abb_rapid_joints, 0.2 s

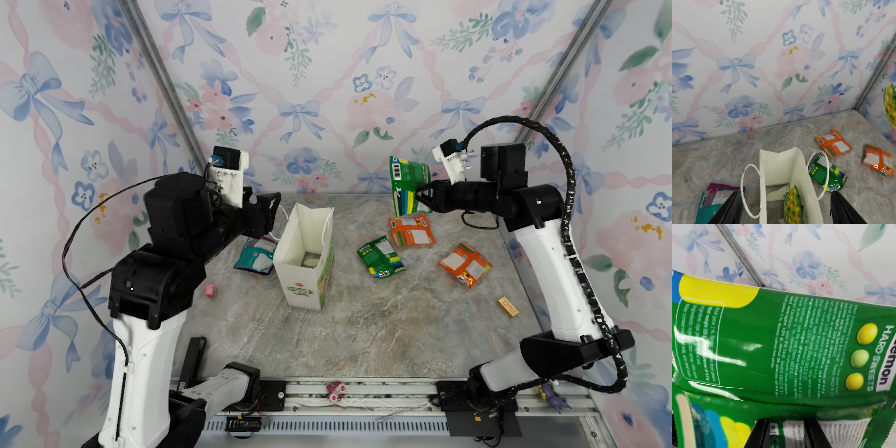R joints 15 89 114 -60 -30 7, 358 -123 408, 55 67 -50, 55 -74 -39, 22. L joints -15 66 109 -61 7 -5, 264 214 496, 88 -36 -30, -34 -93 11, 62. Camera -116 78 887, 62 -1 -78, 0 -100 1
T_ROB_R: MoveAbsJ [15.2,88.9,114.0,-60.1,-30.1,6.9], vmax, fine, tool0;
T_ROB_R: g_MoveTo 22.2;
T_ROB_L: MoveAbsJ [-15.4,65.5,109.3,-60.9,6.7,-4.7], vmax, fine, tool0;
T_ROB_L: g_MoveTo 61.7;

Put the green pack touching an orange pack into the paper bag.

T_ROB_R: MoveAbsJ [22.0,89.6,123.1,-56.8,-35.9,20.6], vmax, fine, tool0;
T_ROB_R: g_MoveTo 20.2;
T_ROB_L: MoveAbsJ [-31.3,66.4,111.1,-55.8,-10.4,-3.1], vmax, fine, tool0;
T_ROB_L: g_MoveTo 61.9;
